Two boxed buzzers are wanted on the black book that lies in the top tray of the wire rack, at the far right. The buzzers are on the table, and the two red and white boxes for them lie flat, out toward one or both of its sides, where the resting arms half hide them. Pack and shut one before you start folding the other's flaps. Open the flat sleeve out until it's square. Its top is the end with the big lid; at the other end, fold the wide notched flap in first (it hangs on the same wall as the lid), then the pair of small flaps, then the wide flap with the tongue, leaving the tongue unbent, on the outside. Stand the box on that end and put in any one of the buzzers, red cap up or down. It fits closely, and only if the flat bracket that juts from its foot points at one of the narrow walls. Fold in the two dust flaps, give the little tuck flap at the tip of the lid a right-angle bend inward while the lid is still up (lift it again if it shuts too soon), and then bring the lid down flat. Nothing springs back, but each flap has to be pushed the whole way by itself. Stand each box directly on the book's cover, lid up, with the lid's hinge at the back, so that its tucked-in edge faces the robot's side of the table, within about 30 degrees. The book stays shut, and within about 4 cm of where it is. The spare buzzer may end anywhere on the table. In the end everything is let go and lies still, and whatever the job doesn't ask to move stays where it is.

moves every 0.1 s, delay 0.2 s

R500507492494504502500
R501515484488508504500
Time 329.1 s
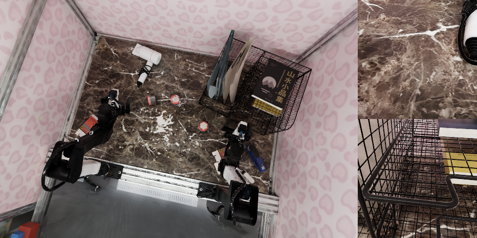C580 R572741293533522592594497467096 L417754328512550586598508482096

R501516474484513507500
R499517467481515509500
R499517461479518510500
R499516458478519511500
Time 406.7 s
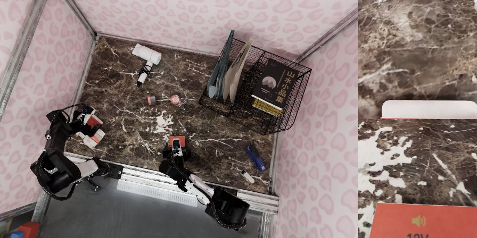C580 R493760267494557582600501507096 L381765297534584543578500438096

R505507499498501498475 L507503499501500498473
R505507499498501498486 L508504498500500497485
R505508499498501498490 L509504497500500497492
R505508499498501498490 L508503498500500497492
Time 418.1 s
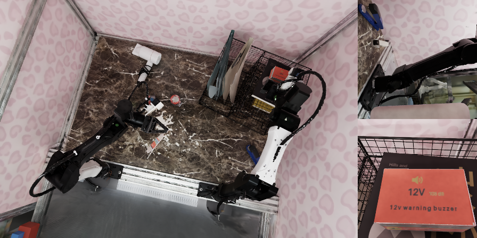C580 R601697324523562575594504467096 L485707275594508467502401484078

R467490466500489516500
R464494465499488518500
R461495464499487519500
R466495468499489517500
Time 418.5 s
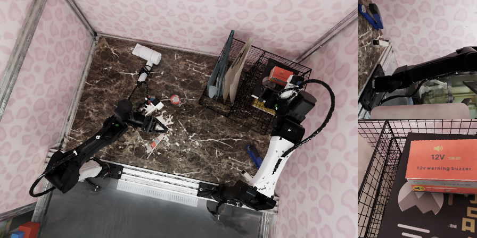C580 R593695314506565576595519476096 L485707275594508467502401484078

R462493466500489517500
R458492466501488518500
R462493469500489516500
R460492469501488516500
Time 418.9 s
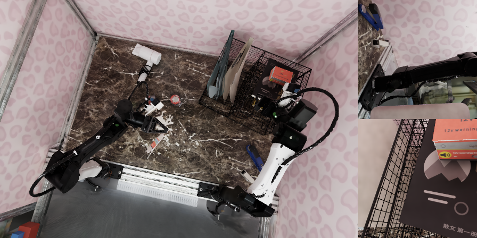C580 R585696307491566574593532483096 L485707275594508467502401484078

R457493470501487517500
R459495471500488516500
R457493471501488517500
R454492471501488517500
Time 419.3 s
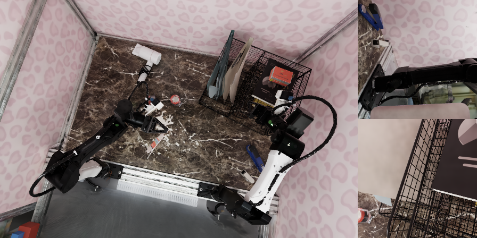C580 R576697300475565572589545490096 L485707275594508467502401484078

R457493473501489516500
R454493473502488516500
R451493474502487517500
R452494475502487516500
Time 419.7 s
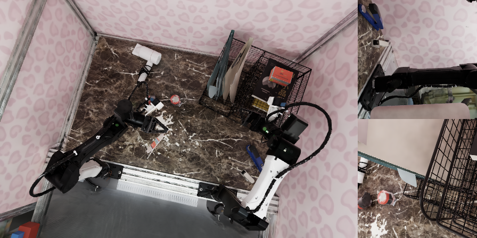C580 R565698293459561568582558497096 L485707275594508467502401484078

R451492476502487517500
R450492476502487517500
R453492477503488516500
R453491478504487516500
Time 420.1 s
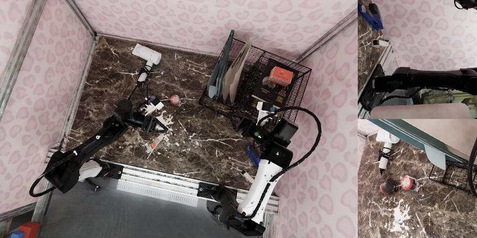C580 R552700287444555562572569504096 L485707275594508467502401484078

R453490478505487517500
R456490481505488516500
R455490481506488516500
R455489481507487516500
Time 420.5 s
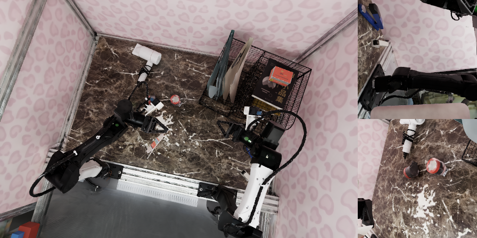C580 R540702282433547556563577510096 L485707275594508467502401484078

R459488483507488515500
R459486483508487515500
R457486484510487515500
R460486484510488514500
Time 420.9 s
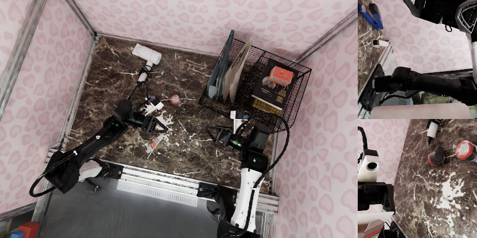C580 R528703278422537550551584518096 L485707275594508467502401484078

R460484483510488515500
R460481484511488516500
R462481483511488515500
R462480481510488516500
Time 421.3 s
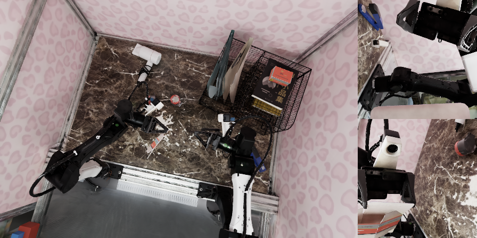C580 R514705274413524542537589525096 L485707275594508467502401484078

R462478480510489517500
R463479478510489518500
R477488482501493512500
R491496490493497507500
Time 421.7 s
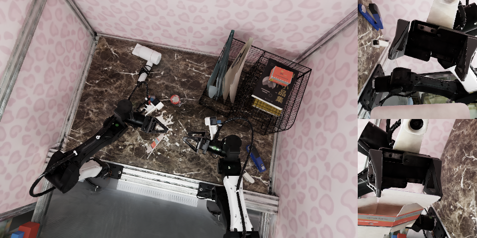C580 R501706267405510531519593530096 L485707275594508467502401484078

R491500492492497505500
R487506490492496506500
R484507489495495506500
R486503492497496506500
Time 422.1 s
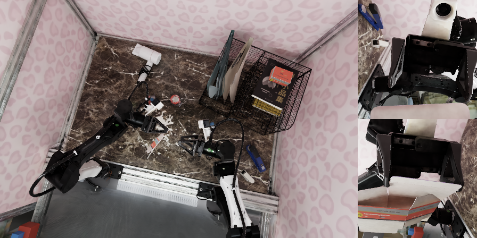C580 R496708264403505525510597521096 L485707275594508467502401484078

R489496494501498505500
R491494495503499505500
R492495495503499504500
R493497496502499504500
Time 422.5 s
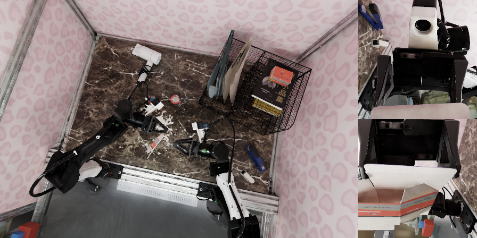C580 R492710262402502521505598517096 L485707275594508467502401484078

R494497497502499504500
R495497497502499503500
R496497497502499503500
R498496497503500502500
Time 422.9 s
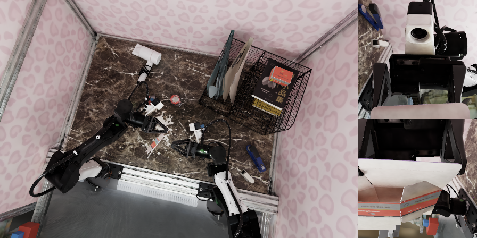C580 R490711261402500520503599515096 L485707275594508467502401484078

R499497498503500501500
R500496498
R500497499
R500497499
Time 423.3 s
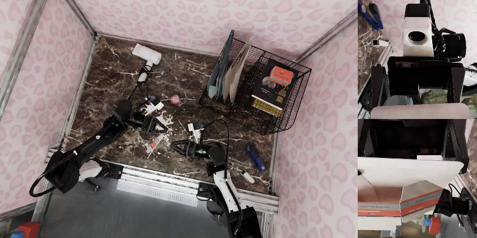C580 R489711261402499519502599515096 L485707275594508467502401484078

R500496499
R500497499
R501497499
R501497499
R501498499
R501498499
hold
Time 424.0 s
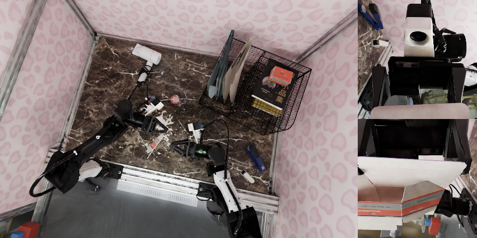C580 R489710260402498519501599517096 L485707275594508467502401484078

hold
hold
hold
hold
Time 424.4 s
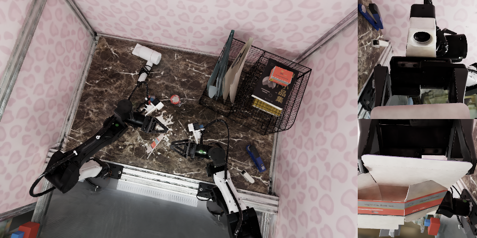C580 R489710260402498519501598517096 L485707275594508467502401484078

R498500498493499497500
R495500497486498495500
R492493496483496493500
R489486496482495492500
R489483496482495491500
R490483494482495491500
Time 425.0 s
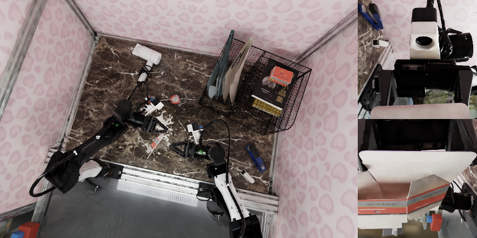C580 R487706259401503517505599509096 L485707275594508467502401484078

R490479495487495492500
R489473496492495494500
R492482498494496495500
R495493499495498497500
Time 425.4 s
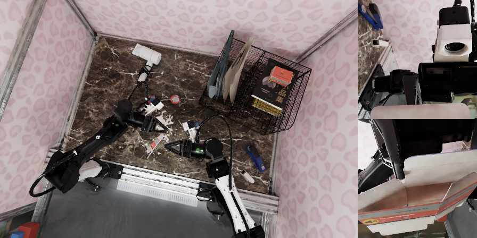C580 R484697258401510511510599501096 L485707275594508467502401484078

R498504501495499497500
R498506502495500498500
R490503506497500498500
R483500510498501499500
